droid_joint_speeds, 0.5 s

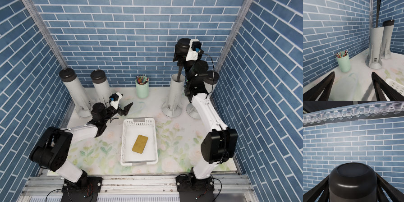R joints 8 96 94 26 -1 0, 514 -238 529, 91 12 40, 13 -99 0, 86. L joints -20 93 42 51 21 7, 416 85 233, 75 -66 0, -66 -74 -14, 87. Camera -128 -57 881, 64 -2 -77, -1 -100 1

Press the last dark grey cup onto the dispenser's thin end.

[0.00, 0.01, -0.52, 0.46, 0.00, 0.00, 0.52, 0.00, 0.00, 0.00, 0.00, 0.00, 0.00, 0.04]
